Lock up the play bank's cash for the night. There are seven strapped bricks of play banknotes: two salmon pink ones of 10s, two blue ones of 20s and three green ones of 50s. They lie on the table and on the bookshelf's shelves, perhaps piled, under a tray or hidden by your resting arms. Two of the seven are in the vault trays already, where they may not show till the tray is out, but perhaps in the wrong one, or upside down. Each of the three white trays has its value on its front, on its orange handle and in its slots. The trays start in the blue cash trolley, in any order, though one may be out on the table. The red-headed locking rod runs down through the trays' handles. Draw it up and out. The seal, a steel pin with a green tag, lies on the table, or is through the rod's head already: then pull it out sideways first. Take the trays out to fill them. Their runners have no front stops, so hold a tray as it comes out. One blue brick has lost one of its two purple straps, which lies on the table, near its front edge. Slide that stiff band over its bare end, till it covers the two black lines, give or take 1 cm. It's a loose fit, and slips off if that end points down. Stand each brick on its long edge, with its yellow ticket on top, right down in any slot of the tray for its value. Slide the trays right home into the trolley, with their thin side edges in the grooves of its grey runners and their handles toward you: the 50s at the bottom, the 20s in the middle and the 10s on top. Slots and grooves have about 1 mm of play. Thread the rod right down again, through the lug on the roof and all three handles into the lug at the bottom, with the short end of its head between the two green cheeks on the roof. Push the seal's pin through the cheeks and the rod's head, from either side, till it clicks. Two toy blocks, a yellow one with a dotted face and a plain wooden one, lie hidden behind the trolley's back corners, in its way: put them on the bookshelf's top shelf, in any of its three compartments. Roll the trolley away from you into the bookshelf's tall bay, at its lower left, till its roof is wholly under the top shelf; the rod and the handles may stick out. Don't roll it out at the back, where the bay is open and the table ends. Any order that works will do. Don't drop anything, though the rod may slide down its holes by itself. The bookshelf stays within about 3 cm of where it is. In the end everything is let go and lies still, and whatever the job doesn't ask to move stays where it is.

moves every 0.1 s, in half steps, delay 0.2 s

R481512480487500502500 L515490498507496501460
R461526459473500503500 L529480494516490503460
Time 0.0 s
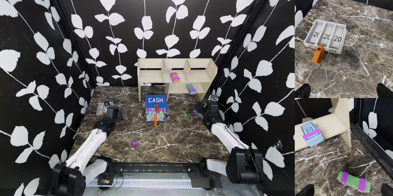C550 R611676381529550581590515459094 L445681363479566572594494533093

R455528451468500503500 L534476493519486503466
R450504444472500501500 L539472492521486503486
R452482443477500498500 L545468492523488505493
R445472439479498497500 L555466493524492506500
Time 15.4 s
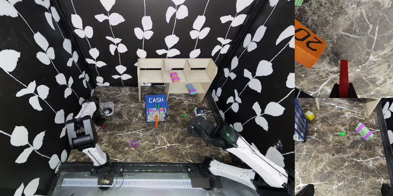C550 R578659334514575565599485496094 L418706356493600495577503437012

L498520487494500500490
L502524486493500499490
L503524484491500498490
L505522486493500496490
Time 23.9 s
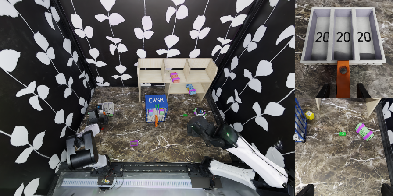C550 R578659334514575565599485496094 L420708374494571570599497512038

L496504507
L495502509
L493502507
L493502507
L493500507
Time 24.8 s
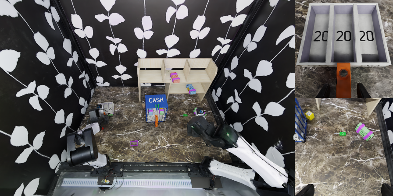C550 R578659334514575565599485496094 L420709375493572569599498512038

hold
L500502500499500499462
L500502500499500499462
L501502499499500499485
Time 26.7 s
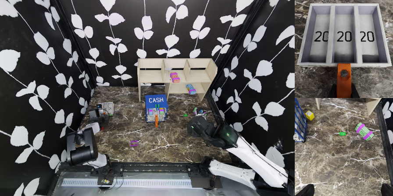C550 R578659334514575565599485496094 L420709375493572569599498513016

L508458485493496496490
L507436498499494499490
L526436507503480500490
L545440513506468503490
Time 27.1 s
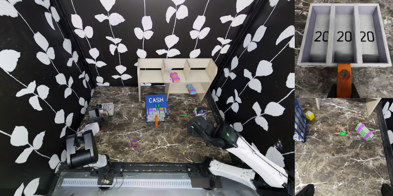C550 R578659334514575565599485496094 L421708373493575566599497513016

L563452508509468502490
L562460500509468502490
L556460494511468502490
L527464497511472502490
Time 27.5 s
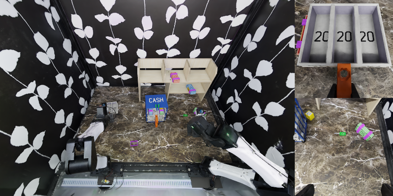C550 R578659334514575565599485496094 L433703373490576564598497518016

L530470497513478501490
L538476497513482501490
L558478493513486501490
L545480495511490499490
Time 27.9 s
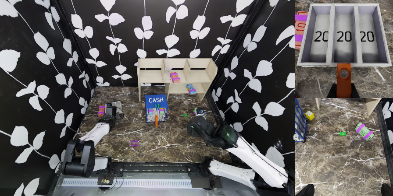C550 R578659334514575565599485496094 L442702371485575565597497525016

L535486494510488501490
L532494494507490501490
L541502494506490503490
L545510495504494501490
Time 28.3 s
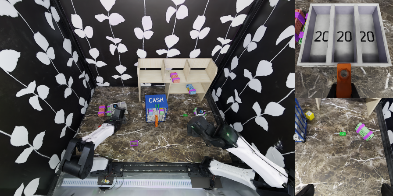C550 R578659334514575565599485496094 L453701369487573567597496524016

L533514500504490504490
L524508503506490503490
L519504509509488502490
L518500513510488501490
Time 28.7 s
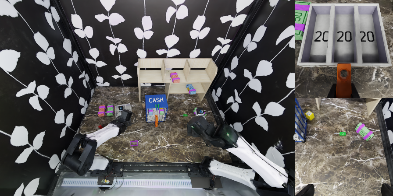C550 R578659334514575565599485496094 L462705367488575566597496522016

L522504517513490501490
L526508518513492501490
L519512520513494501490
L508514518510494501490
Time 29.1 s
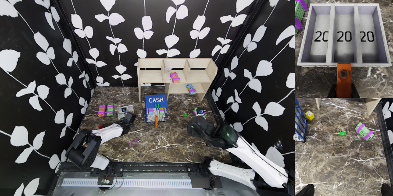C550 R578659334514575565599485496094 L467709366487575565597497523016

L497512516510492501490
L494510513509492502490
L494508516510492504490
L494506516511494502490
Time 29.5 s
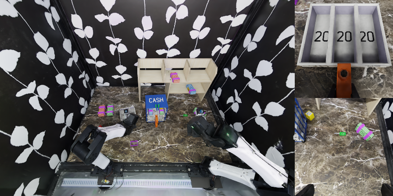C550 R578659334514575565599485496094 L469714366488575565597496523016

L494500516511494502490
L492500512507494504490
L492504509504494504490
L490508505503496506490
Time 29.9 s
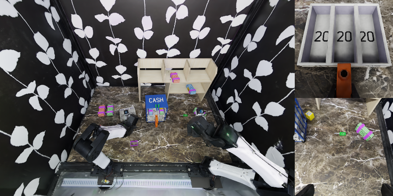C550 R578659334514575565599485496094 L469716367488574567597495523016

L490512502500496506490
L490512499500496506490
L490510499497496506490
L490510496497498506490
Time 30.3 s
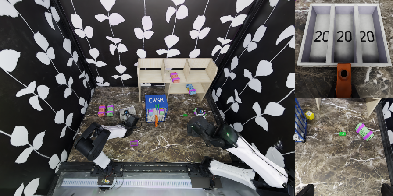C550 R578659334514575565599485496094 L469716368487572568597495524016

L490508496497498506490
L493508496497498506490
L493508496497498506490
L493508496497498506490
L493508496496498504490
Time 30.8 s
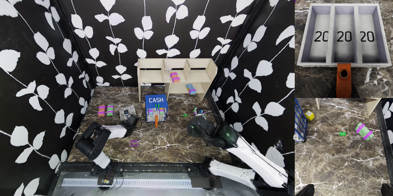C550 R578659334514575565599485496094 L469717368487572568597495524016

L494506495
L494506495
L496506496
L496506496
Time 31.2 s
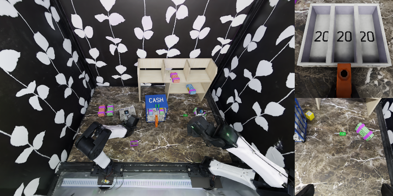C550 R578659334514575565599485496094 L469717368486572568597496524016

L496506496
L496506496
L496504496
L497504494
L497504494
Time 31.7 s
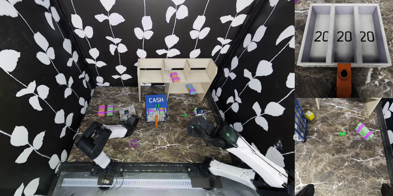C550 R578659334514575565599485496094 L469717368485572568597497524016

L497504497
L499504499
R472494513494490503460 L499502499500500500526
R446488524488480505460 L499502499500500500526
R433482529488476508460 L499502499500500500521
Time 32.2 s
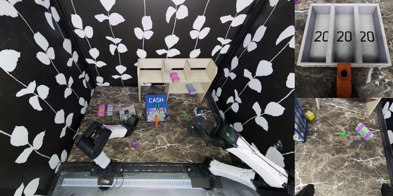C550 R578659334513575564599485497084 L469717368485572567597498525018

R424480542488474508460 L510492507504502496500
R423480546489474509461 L510492507506502497500
R421472552491474510480 L510492507506502497500
R435476539493480510500 L509492505506502497500
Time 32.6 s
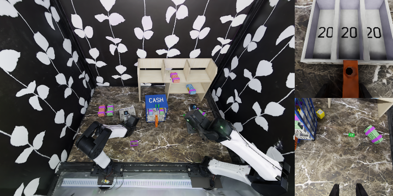C550 R570658340507580560599486507017 L467719367483574565597500526041

R437480543495478509500 L502482483500498500500
R437484548493478507500 L495470461497494503500
R428480562493478510500 L487460440493488507500
R441486547495482509500 L483462453498488509500
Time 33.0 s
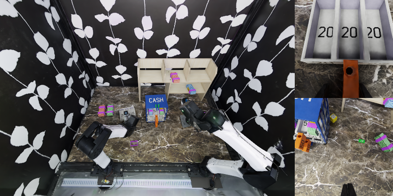C550 R560655347500582557598489517002 L468718366483574565597499526041

R441488547496480510500 L498456466506488511500
R440488551496478510500 L519448476518492513500
R431486567498476511500 L539428484526494513500
R445492552499480510500 L531430498526492507500
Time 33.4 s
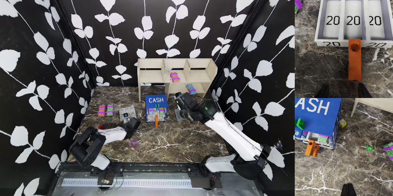C550 R553654354494584554597491524002 L468715358481576562596502528041

R446496551499480510500 L531428501530492506500
R446494554499478510500 L539432495531496504500
R438490568501478511500 L556430489536502505500
R446496559502480510500 L551436495531502504500
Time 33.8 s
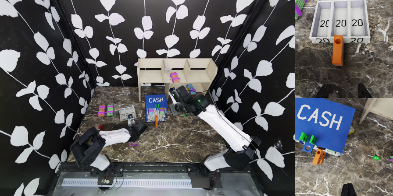C550 R545653363487585551594495533002 L476709354479570568597504525041

R448500558502480510500 L549438496531502504500
R449500562502478510500 L554442494530506506500
R444498576502478513500 L565440488531510504500
R452502565503480511500 L555444493529510504500
